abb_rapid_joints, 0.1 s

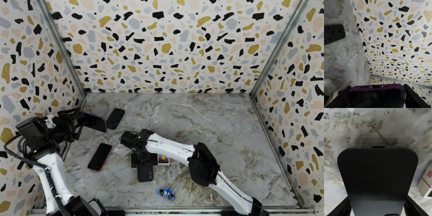R joints 63 145 131 -75 -2 54, 230 133 33, 0 2 -100, 13 -99 -2, 74. L joints 40 64 54 -21 56 -65, 314 392 300, 90 -34 -26, 26 -5 96, 72. Camera -138 62 889, 65 -1 -76, 0 -100 1
T_ROB_R: MoveAbsJ [62.6,145.3,130.7,-74.6,-1.8,54.4], vmax, fine, tool0;
T_ROB_R: g_MoveTo 73.9;
T_ROB_L: MoveAbsJ [40.2,64.1,54.2,-21.4,56.1,-65.5], vmax, fine, tool0;
T_ROB_L: g_MoveTo 71.7;

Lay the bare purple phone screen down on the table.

T_ROB_R: MoveAbsJ [63.0,144.6,130.8,-77.8,-1.9,54.1], vmax, fine, tool0;
T_ROB_R: g_MoveTo 62.7;
T_ROB_L: g_MoveTo 61.3;
